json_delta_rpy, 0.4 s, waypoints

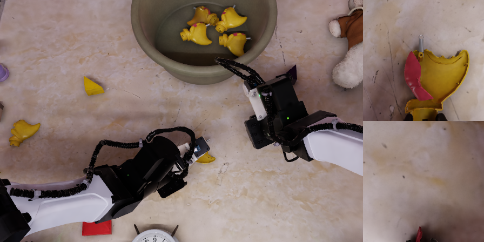R 339 -139 14, 43 20 -88, 42 -91 1, 17. L 248 39 31, 52 -41 -75, -81 -53 -27, 22. Camera -7 -1 850, 39 4 -92, 2 -100 -4

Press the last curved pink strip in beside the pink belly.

{"right": {"position": {"x": 1.7, "y": 1.7, "z": -0.1}, "rotation": {"roll": 0.7, "pitch": -0.3, "yaw": -0.7}}, "left": {"position": {"x": 0.3, "y": -0.1, "z": 1.7}, "rotation": {"roll": -0.2, "pitch": 0.0, "yaw": 0.1}, "grip": 0.17}}
